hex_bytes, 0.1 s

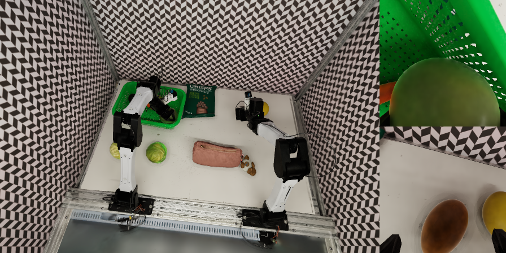R 328 879 633, 6 61 79, 98 -20 7, 90. L -105 901 605, 39 92 4, 65 -25 -71, 91. Camera 978, 2 86 51, 100 -2 0

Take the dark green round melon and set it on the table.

8757B177D89385281708185282F7247E98407DC766
